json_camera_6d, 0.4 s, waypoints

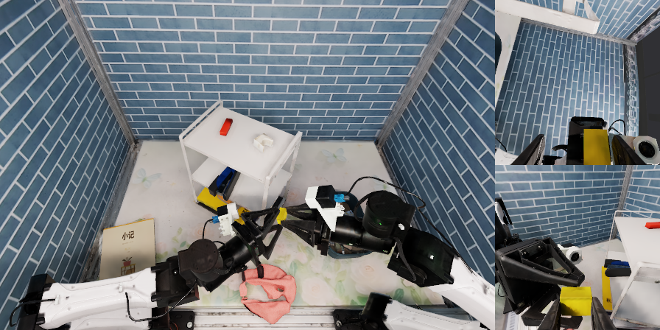R 89 113 560, -92 -14 36, 34 -72 60, 27. L 61 125 579, 78 -53 34, -16 -69 -70, 64. Camera 893, 1 -64 -77
{"right": {"position": [0.089, 0.113, 0.560], "rotation": [-0.175, -0.677, -0.715, 0.340, -0.723, 0.602], "gripper": 0.027}, "left": {"position": [0.061, 0.125, 0.579], "rotation": [-0.606, -0.489, 0.627, -0.165, -0.694, -0.701], "gripper": 0.064}}

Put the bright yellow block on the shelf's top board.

{"right": {"position": [0.089, 0.113, 0.561], "rotation": [-0.175, -0.675, -0.716, 0.337, -0.725, 0.601], "gripper": 0.017}, "left": {"position": [0.066, 0.114, 0.569], "rotation": [-0.583, -0.484, 0.653, -0.206, -0.690, -0.694], "gripper": 0.044}}
